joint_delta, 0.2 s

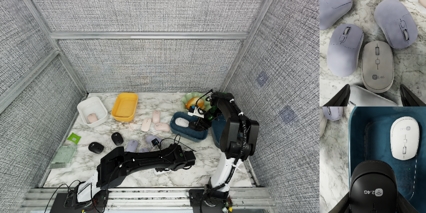R joints -9 114 95 -79 -25 -75, 352 -288 110, -6 44 -90, 88 -39 -25, 59. L joints -74 132 109 -79 -27 -113, 180 -57 53, 40 32 -86, 59 -81 -3, 74. Camera -59 -53 797, 64 0 -77, 0 -100 0

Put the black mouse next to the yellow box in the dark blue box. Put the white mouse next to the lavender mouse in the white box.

R497498407589503503475 L528493423604496533499
